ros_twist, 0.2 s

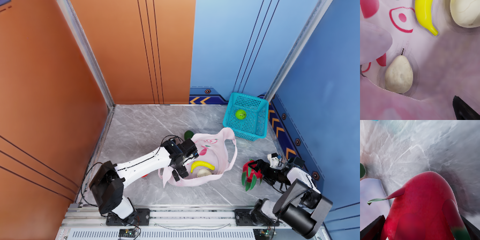R 214 -348 60, 50 42 -76, -34 -71 -62, 94. L 202 78 119, 17 -3 -98, -88 -45 -14, 92. Camera -124 66 905, 63 -1 -78, 0 -100 1

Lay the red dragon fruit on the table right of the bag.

right_twist: {linear: {x: -0.011, y: -0.015, z: 0.020}, angular: {x: 0.00, y: 0.00, z: 0.00}}
right_gripper: {position: 0.095}
left_twist: {linear: {x: 0.063, y: 0.063, z: -0.061}, angular: {x: -0.22, y: -0.15, z: 0.03}}
left_gripper: {position: 0.093}
